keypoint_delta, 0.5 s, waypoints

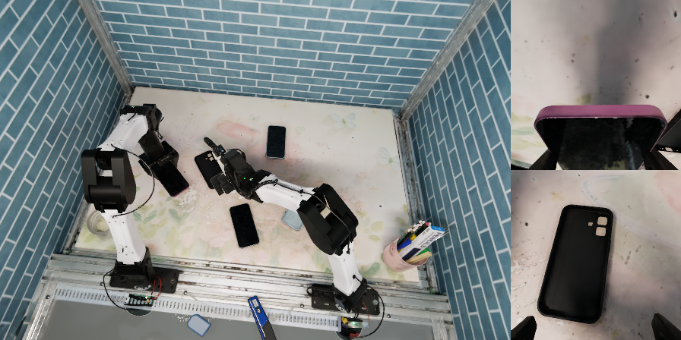R -81 928 495, -42 73 54, 78 -1 62, 93. L -285 916 498, 15 97 -18, 77 0 63, 71. Camera 988, 2 88 48, 100 -2 0

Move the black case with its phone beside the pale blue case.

R459512490507500524533501502 L500500500492500493508500507
